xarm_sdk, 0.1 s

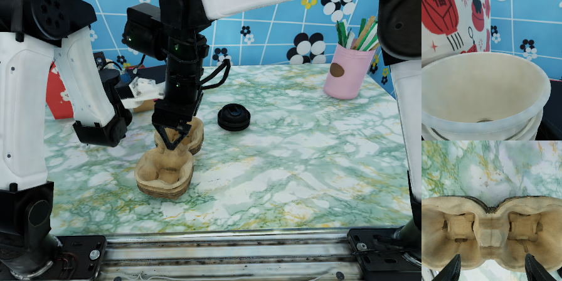R 206 93 112, 3 20 -98, 98 -19 0, 69. L 451 317 87, 89 45 -4, 45 -89 -1, 94. Camera -183 27 427, 75 0 -66, -2 -100 -1
right.set_servo_cartesian([205.5, 93.1, 111.7, -179.8, -11.5, 79.2])
right.set_gripper_position(621)
left.set_servo_cartesian([451.3, 317.2, 87.2, -170.6, -87.8, 17.4])
left.set_gripper_position(850)

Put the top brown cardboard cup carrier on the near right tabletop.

right.set_servo_cartesian([205.7, 97.0, 79.9, -179.8, -11.1, 79.2])
right.set_gripper_position(631)
left.set_servo_cartesian([451.3, 317.0, 87.3, -170.7, -87.8, 17.5])
